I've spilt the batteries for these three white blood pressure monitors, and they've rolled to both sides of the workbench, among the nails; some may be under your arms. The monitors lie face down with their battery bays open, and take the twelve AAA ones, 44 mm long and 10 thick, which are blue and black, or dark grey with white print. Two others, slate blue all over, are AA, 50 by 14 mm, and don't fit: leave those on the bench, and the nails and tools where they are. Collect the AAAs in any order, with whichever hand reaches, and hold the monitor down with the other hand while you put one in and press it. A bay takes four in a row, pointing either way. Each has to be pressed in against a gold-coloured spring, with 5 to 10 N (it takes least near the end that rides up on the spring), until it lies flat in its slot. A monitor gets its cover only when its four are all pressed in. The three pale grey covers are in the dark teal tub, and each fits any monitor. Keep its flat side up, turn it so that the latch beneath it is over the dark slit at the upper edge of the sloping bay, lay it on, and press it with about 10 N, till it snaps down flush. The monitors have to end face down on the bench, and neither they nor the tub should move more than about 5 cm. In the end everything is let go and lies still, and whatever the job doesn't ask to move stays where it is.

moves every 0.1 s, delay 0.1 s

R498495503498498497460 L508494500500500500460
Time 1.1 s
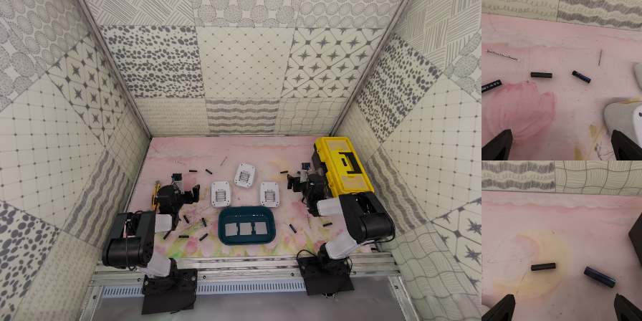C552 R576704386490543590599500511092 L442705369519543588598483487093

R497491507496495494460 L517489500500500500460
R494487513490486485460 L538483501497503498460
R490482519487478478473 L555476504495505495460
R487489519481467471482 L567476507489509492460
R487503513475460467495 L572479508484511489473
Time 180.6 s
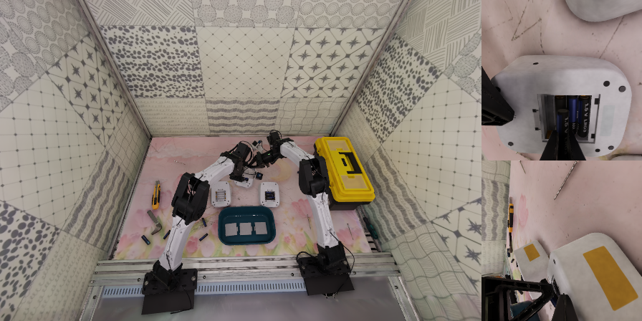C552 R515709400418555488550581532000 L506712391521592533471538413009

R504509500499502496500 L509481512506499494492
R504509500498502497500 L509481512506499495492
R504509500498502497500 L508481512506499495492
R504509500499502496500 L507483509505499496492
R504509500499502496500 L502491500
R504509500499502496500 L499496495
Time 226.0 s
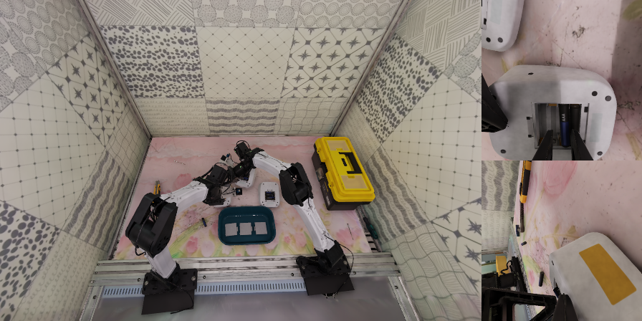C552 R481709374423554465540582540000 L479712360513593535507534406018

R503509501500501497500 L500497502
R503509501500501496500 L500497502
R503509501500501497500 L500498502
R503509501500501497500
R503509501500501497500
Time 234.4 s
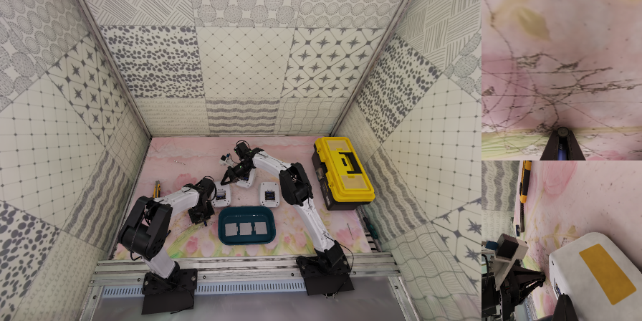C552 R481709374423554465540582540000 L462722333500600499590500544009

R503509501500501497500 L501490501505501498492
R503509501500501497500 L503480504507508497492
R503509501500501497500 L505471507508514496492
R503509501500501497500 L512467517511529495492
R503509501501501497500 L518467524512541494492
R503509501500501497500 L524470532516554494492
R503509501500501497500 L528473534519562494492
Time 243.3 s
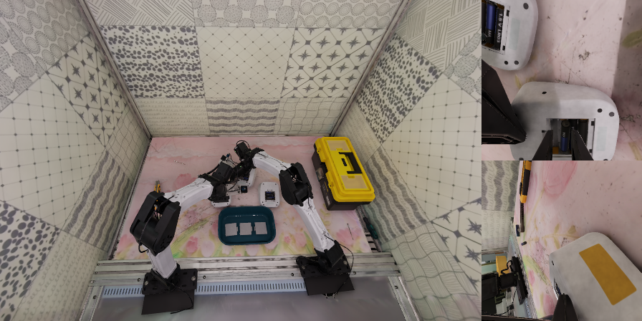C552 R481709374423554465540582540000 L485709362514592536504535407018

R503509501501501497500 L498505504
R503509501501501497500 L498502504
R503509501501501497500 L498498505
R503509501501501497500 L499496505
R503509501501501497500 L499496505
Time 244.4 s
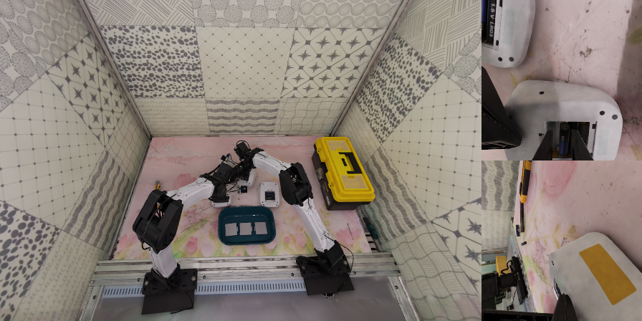C552 R481709374423554465540582540000 L484711363511593535506535406018

R503509501501501497500
R503509501500501497500
R503509501501501497500
R503509501501501497500 L499502500500500501489
R503509501501501497500 L499503500500500501489
R503509501500501497500 L499506500499500502495
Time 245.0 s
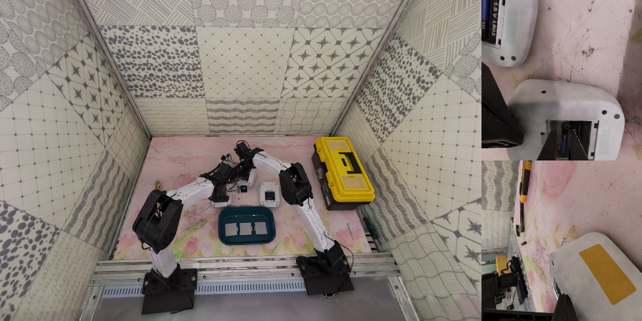C552 R481709374423554465540582540000 L484710363511593535506535407009

R503509501501501497500 L499510499498500502500
R503509501501501497500 L498518497496500503500
R503509501500501496500 L497525495494500504500
R503509501501501497500 L497526494493500504500
R503509501501501497500 L496529491492500504500
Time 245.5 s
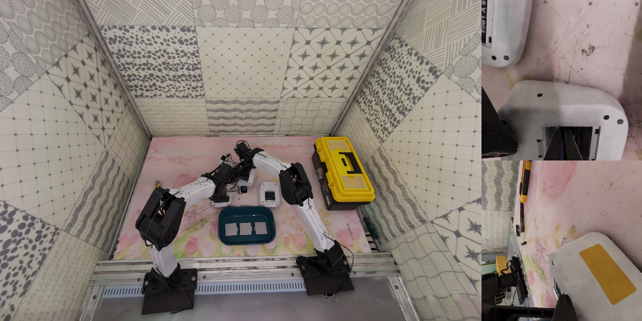C552 R481709374423554465540582540000 L484713363509594534506533406005

R503509501501501497500 L495528490493501504500
R503509501501501497500 L495531489492501504500
R503509501501501497500 L495533488492501504500
R503509501501501497500 L494534488492501505500
R503509501501501497500 L496518492497501502500
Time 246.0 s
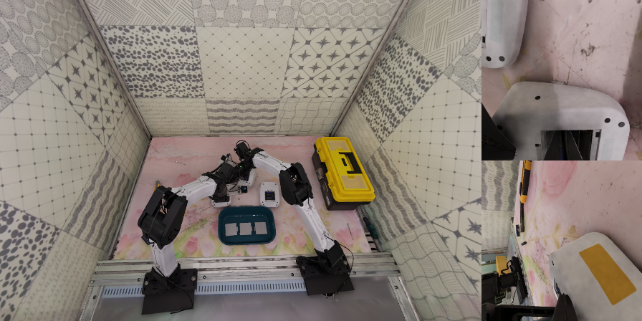C552 R481709374424554465540582540000 L484714363508594532506532405005

R503509501501501497500 L499501496501500499500
R503509501501501497500 L499502496
R503509501501501497500 L498503495
R503509501501501497500 L499503495
R503509501501501497500 L498503496
R503509501501501497500 L498503495
R503509501501501497500 L498503495
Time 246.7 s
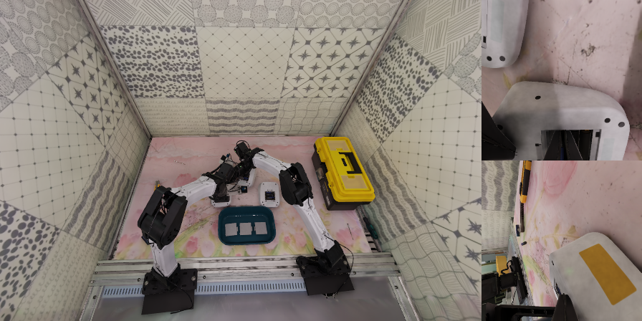C552 R481709374424554465540582540000 L484714363508594533506532406005

R503509501501501497500 L499503496
R503509501501501497500 L499503496
R503509501501501497500 L499503496
R503509501501501497500 L498503496
R503509501501501497500 L498503496
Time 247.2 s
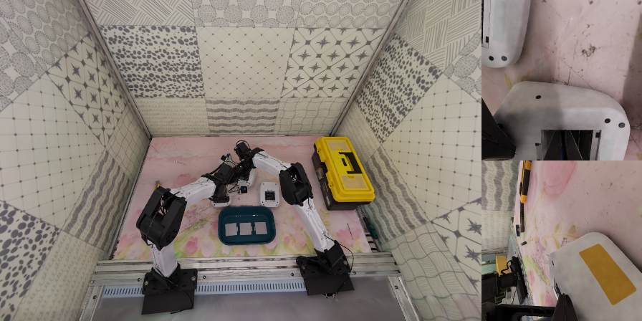C552 R481709374424554465540582540000 L484714363509594534506534406005

R503509501501501497500 L499503496
R503509501501501497500 L499503496
R503509501501501497500 L499496494
R503509501501501497500 L499488492
R503509501501501497500 L492483486
R503509501501501497500 L485477482
R503509501501501497500 L468472475501496497521
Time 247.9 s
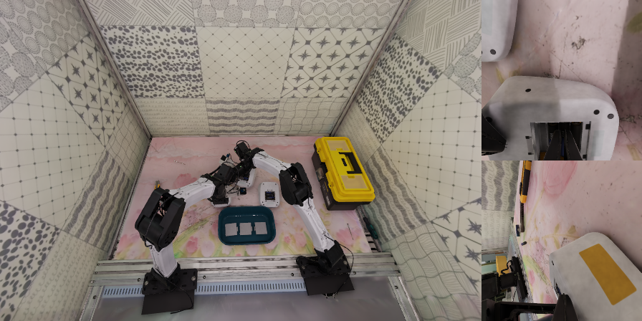C552 R481709374424554465540582540000 L482713360507595531506530405005

R503509501501501497500 L453469471502491494521
R503509501501501497500 L440474462500481489513
R503509501501501497500 L439479458499473485500
R503509501501501497500 L442487454497466481500
R503509501501501497500 L444494451496461479500
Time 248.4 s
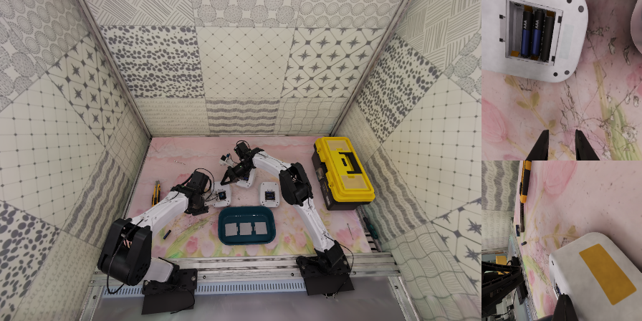C552 R481709374424554465540582540000 L458707343508595530530527409026

R503509501501501497500 L444499451495460478500
R503509501501501497500 L444502452495460478500
R503509501501501497500 L449503457495465479500
R503509501501501497500 L454503462496471481500
R503509501501501497500 L467502471498485486500
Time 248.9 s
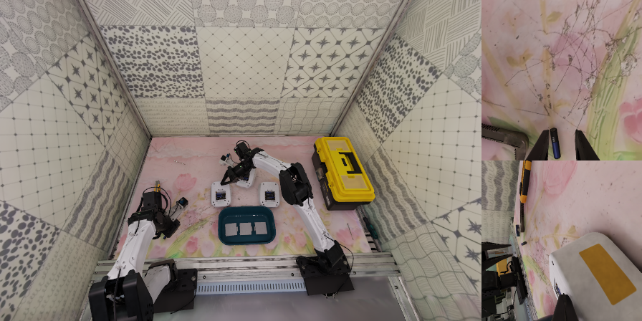C552 R481709374424554465540582540000 L430709322512595529583507444026

R503509501501501497500 L475501479501496491500
R503509501501501497500 L490503491503505495500
R503509501501501497500 L500506499504508497500
R503509501501501497500 L504505504504508499500
R503509501501501497500 L502503508505506500500
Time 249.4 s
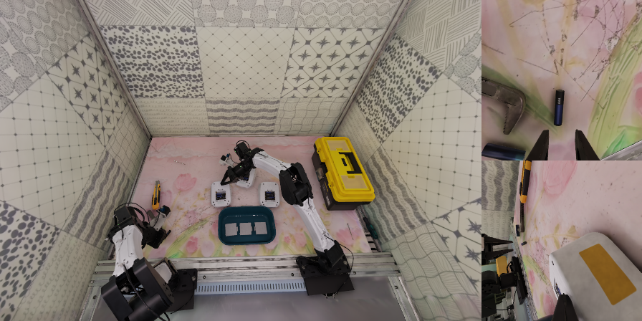C552 R481709374424554465540582540000 L422713312518595527590495456026

R503509501501501497500 L499498510506505501500
R503509501501501497500 L498496511506504501500
R503509501501501497500 L498495510505503501500
R503509501501501497500 L498495510505503501500
R503509501501501497500 L499495509504503501500
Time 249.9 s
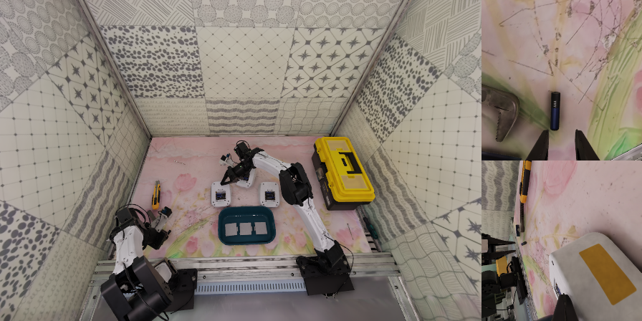C552 R481709374423554465540582540000 L423714313519594527589496454026

R503509501501501497500 L499495509504503501500
R503509501501501497500 L499495508504502500500
R503509501501501497500 L498495507503502500500
R503509501501501497500 L498496505
R503509501501501497500 L498496504
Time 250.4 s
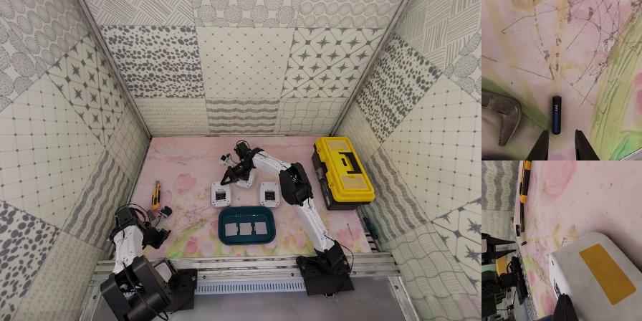C552 R481709374423554465540582540000 L423714314520594529588496452026

R503509501501501497500 L497496503
R503509501501501497500 L498497502
R503509501501501497500 L499498501
R503509501501501497500
R503509501501501497500
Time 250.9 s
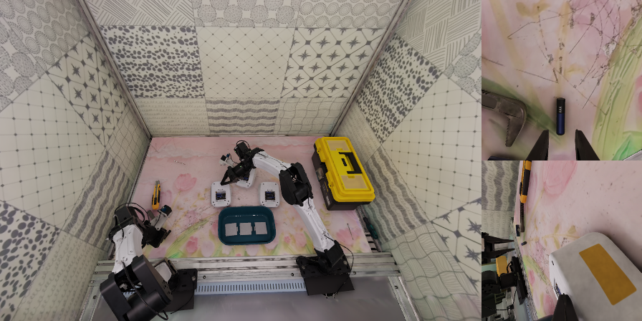C552 R481709374423554465540582540000 L422713315519593530587497451026

R503509501501501497500
R503509501501501497500 L496508502502500502500
R503509501501501497500 L493515505503501505500
R503509501501501497500 L495522504502501504500
R503509501501501497500 L499527499
R503509501501501497500 L501526495498500500500
R503509501501501497500 L503523493497500500500
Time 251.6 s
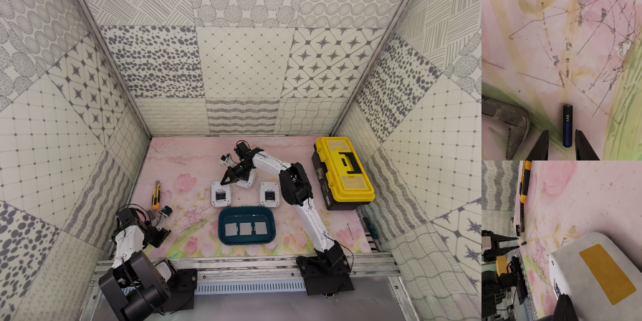C552 R481709374423554465540582540000 L421718316518593532587500451026

R503509501501501497500 L505520490496500499500
R503509501501501497500 L507518488495500498500
R503509501501501497500 L505513489495500498495
R503509501501501497500 L504510492497500499495
R503509501501501497500 L501507496499500501476
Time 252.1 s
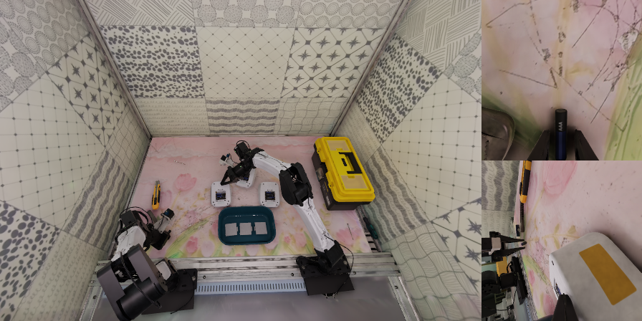C552 R481709374423554465540582540000 L422722315519593530587498451023

R503509501501501497500 L499507498500501501478
R503509501501501497500 L500499497499501501491
R503509501501501497500 L501491496499500501491
R503509501501501497500 L508478500498500500491
R503509501501501497500 L514467506
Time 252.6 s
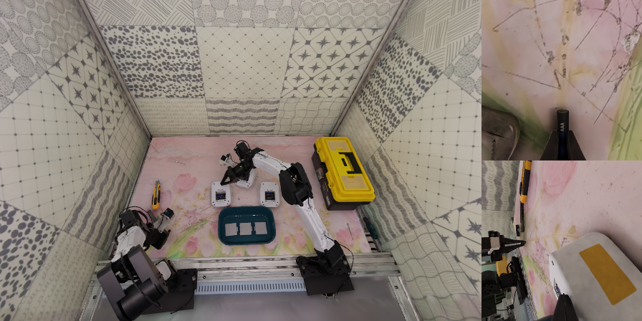C552 R481709374423554465540582540000 L422721316518593532587500450009

R503509501501501497500 L533468520499504502492
R503509501501501497500 L550474528500507503492
R503509501501501497500 L559483536504518509492
R503509501501501497500 L555486544509524515492
R503509501501501497500 L549487555516530522492
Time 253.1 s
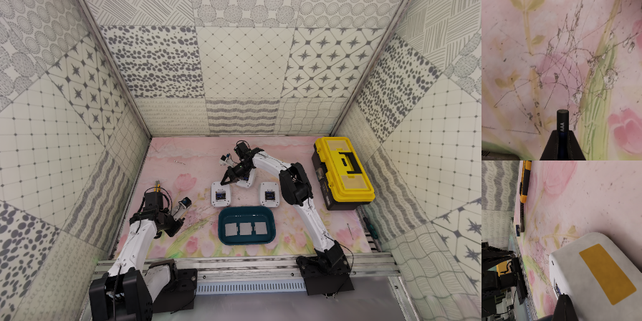C552 R481709374423554465540582540000 L441709327522592532571507430009

R503509501501501497500 L547486564522535525491
R503509501501501497500 L547486570524536527492
R503509501501501497500 L548485573525536527492
R503509501501501497500 L547487570521526522492
R503509501501501497500 L544488565517516516492
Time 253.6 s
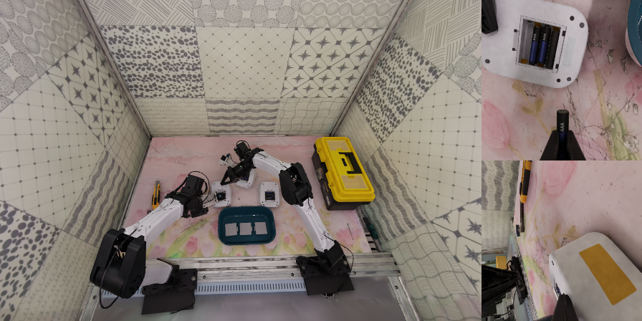C552 R481709374423554465540582540000 L465705348517590539522536409009

R503509501501501497500 L533492553512506510492
R503509501501501497500 L526496543508501506492
R503509501501501497500 L511504526504499505492
R503509501501501497500 L503511514501498504492
R503509501501501497500 L497513506500498504492
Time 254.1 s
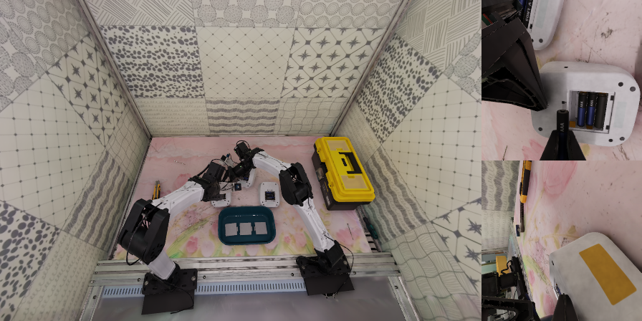C552 R481709374423554465540582540000 L478704365514588546507545411009

R503509501501501497500 L497512504500498504492
R503509501501501497500 L497508505501498503492
R503509501501501497500 L497506505502498503492
R503509501501501497500 L498504505502498502492
R503509501501501496500 L498503505502498502491
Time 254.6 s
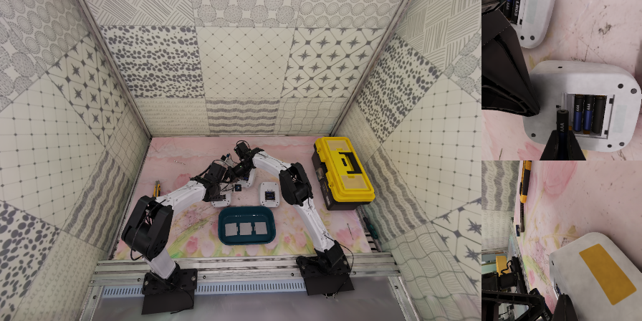C552 R481709374423554465540582540000 L478707364512589544507543410009

R503509501501501497500 L498503505502498502491
R503509501501501497500 L498503505502498502491
R503509501501501497500 L498503504
R503509501501501497500 L499501503
R503509501501501497500 L499500502
R503509501501501496500
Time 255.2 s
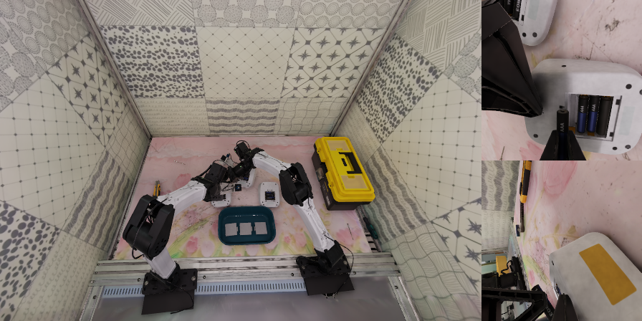C552 R481709374423554465540582540000 L477707366510588546507545411009

R503509501501501497500
R503509501501501497500
R503509501501501497500
R503509501501501497500
R503509501501501497500
R503509501501501497500
R503509501501501497500
R503509501501501497500 L500507498498501501491
R503509501501501496500 L501511496496502501491
R503509501501501497500 L501514496496502501491
R503509501501501497500 L502510496497502501491
R503509501501501497500 L502508496497502500491
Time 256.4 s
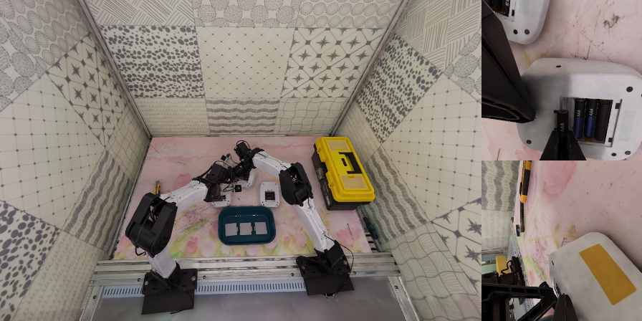C552 R481709374423554465540582540000 L477710365508590544507543410009

R503509501501501497500 L502508496497502500491
R503509501501501497500 L502507497497502500491
R503509501501501497500 L501505497
R503509501501501497500 L501502498
R503509501501501497500 L503500499500502499491
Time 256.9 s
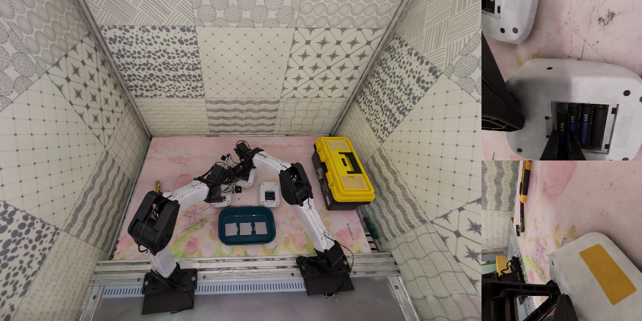C552 R481709374423554465540582540000 L477712365508591542506541409009

R503509501501501496500 L504500500
R503509501501501497500 L506500500500503497491
R503509501501501497500 L508500500500504496491
R503509501501501497500 L507500499499503497491
R503509501501501497500 L505500498499503498491
R503509501501501497500 L504501499
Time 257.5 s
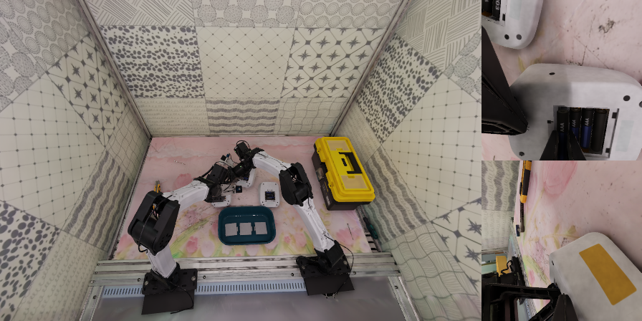C552 R481709374423554465540582540000 L478712365510590542506541409009

R503509501501501497500 L503500499
R503509501501501497500 L503500499
R503509501501501497500 L503500499
R503509501501501497500 L502500499
R503509501501501497500
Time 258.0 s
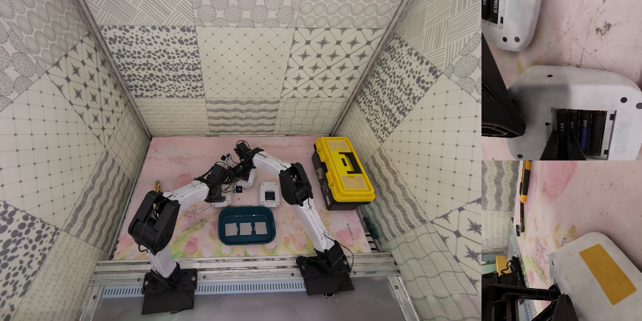C552 R481709374423554465540582540000 L479712365511590541506541409009

R503509501501501497500
R503509501501501496500
R503509501501501496500
R503509501501501497500
R503509501501501497500
R503509501501501497500 L501499500500500499514
R503509501501501497500 L501500500500500499509
R503509501501501497500 L501500500500500500507
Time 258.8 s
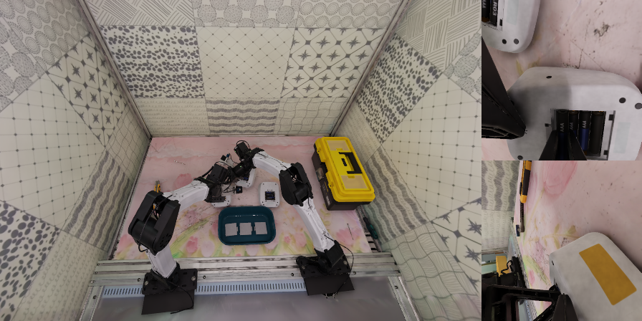C552 R481709374423554465540582540000 L479712365512590541505541409015

R503509501501501497500
R503509501501501497500
R503509501501501496500
R503509501501501497500
R503509501501501497500 L499490502503499499500
R503509501500501496500 L500481504505499498500
R503509501501501497500 L500475504507499497500
R503509501501501497500 L500469505508499496500
R503509501501501497500 L498474504507499498500
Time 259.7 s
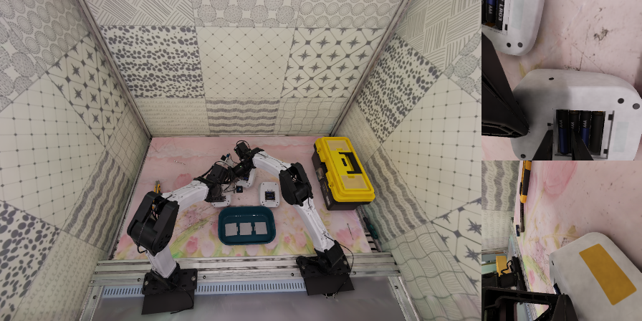C552 R481709374424554465540582540000 L480710365514590542505542409018

R503509501501501497500 L495485501504499501500
R503509501501501497500 L494496500501499502500
R503509501501501497500 L495500499
R503509501501501497500 L496501498499499502500
R503509501501501497500 L496504498
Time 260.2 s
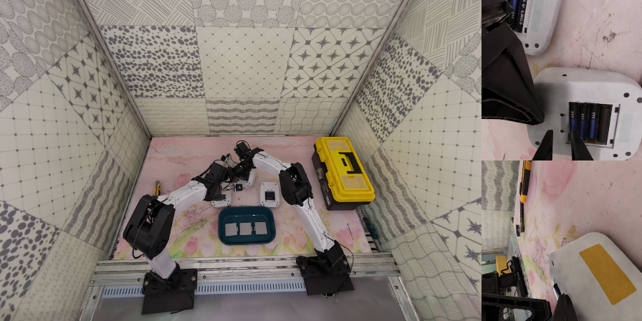C552 R481709374423554465540582540000 L480707366514588546506545411018

R503509501501501497500 L496507497498499502500
R503509501501501497500 L496510497497499503500
R503509501501501497500 L496511496497499503500
R503509501501501497500 L496508497497499502500
R503509501501501497500 L497504497
R503509501501501496500 L497503497
R503509501501501497500 L497503498
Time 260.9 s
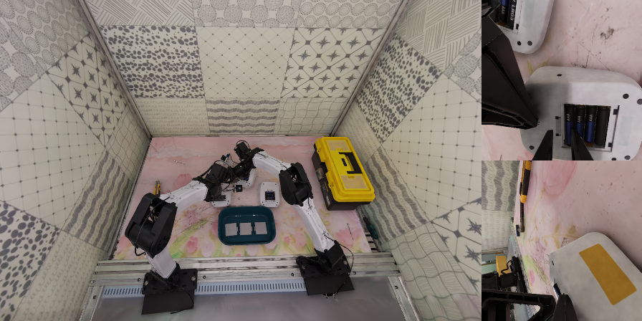C552 R481709374423554465540582540000 L479709366512589544505544410018

R503509501501501497500 L497503498
R503509501501501497500 L497503498
R503509501501501497500 L497502498
R503509501501501497500 L498500499
R503509501501501497500
R503509501501501497500
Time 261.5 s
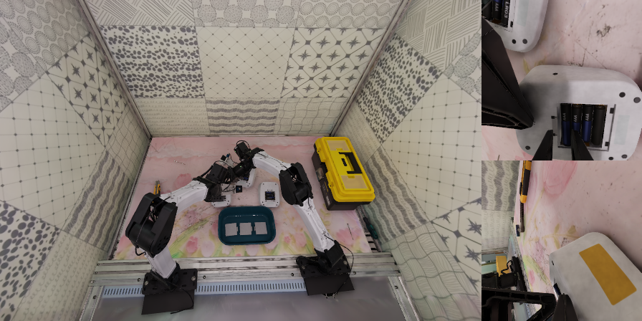C552 R481709374423554465540582540000 L479710365512590543505542410018

R503509501501501497500
R503509501501501497500
R503509501501501497500
R503509501501501497500 L500500501501500501489
R503509501501501497500 L499501501501500501489
R503509501501501497500 L499505501500500501495
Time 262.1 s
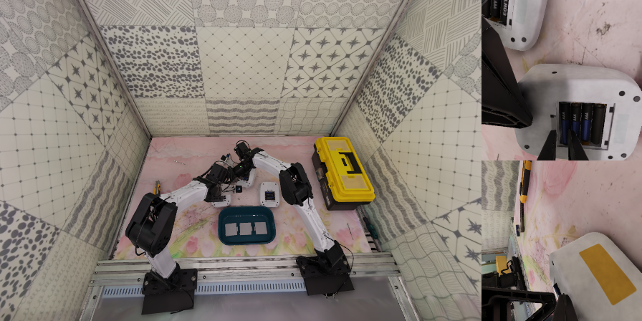C552 R481709374423554465540582540000 L479710365511590543505542410009

R503509501501501497500 L499508500499500501500
R503509501501501497500 L499517498496500502500
R503509501501501497500 L498525496494500503500
R503509501501501496500 L498525496494500503500
R503509501501501497500 L498526494493501504500
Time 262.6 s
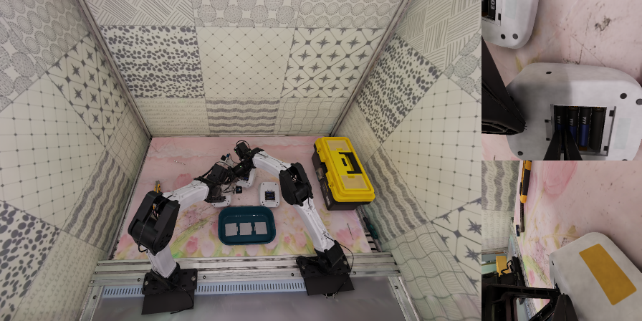C552 R481709374423554465540582540000 L478713365509591541505541409005

R503509501501501497500 L498527491492501503500
R503509501501501497500 L497530490492501504500
R503509501501501497500 L497531489492501503500
R503509501501501497500 L497533489492501503500
R503509501501501497500 L499516493496501501500
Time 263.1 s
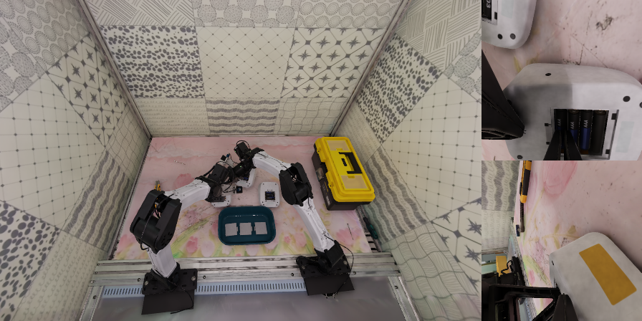C552 R481709374423554465540582540000 L478713365508591540504540409005

R503509501501501497500 L501500496500501498500
R503509501501501497500 L501501496
R503509501501501497500 L501502496
R503509501501501497500 L501502496
R503509501501501496500 L501502496
R503509501501501497500 L501502496
R503509501501501497500 L501502496
R503509501501501497500 L501502496
R503509501501501497500 L501502496
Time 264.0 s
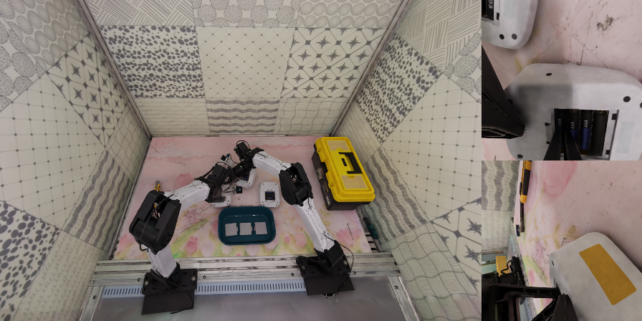C552 R481709374423554465540582540000 L478713365508591542505541409005

R503509501501501496500 L501502496
R503509501501501497500 L501502496
R503509501501501497500 L501502496
R503509501501501497500 L501502496
R503509501501501496500 L500502497
